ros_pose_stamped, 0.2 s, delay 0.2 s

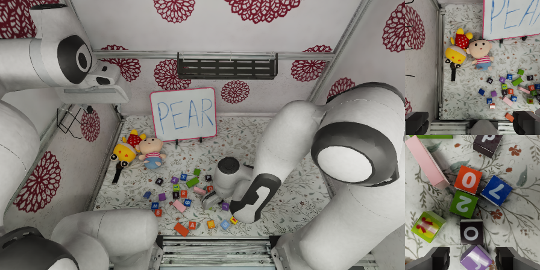R 201 -28 57, 0 0 -100, 55 -84 0, 42. L 331 374 466, 0 0 -100, 1 -100 0, 78. Camera -125 62 888, 64 -1 -77, 0 -100 0
right_pose: {position: {x: 0.2007, y: -0.0276, z: 0.0569}, orientation: {x: -0.959, y: -0.284, z: -0.001, w: 0.000}}
right_gripper: {position: 0.0417}
left_pose: {position: {x: 0.3306, y: 0.3738, z: 0.4662}, orientation: {x: 1.000, y: 0.007, z: -0.002, w: 0.000}}
left_gripper: {position: 0.0778}

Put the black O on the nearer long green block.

right_pose: {position: {x: 0.2018, y: -0.0265, z: 0.0390}, orientation: {x: -0.958, y: -0.285, z: 0.001, w: 0.000}}
right_gripper: {position: 0.0423}
left_pose: {position: {x: 0.3304, y: 0.3737, z: 0.4661}, orientation: {x: 1.000, y: 0.007, z: -0.002, w: 0.000}}
left_gripper: {position: 0.0780}
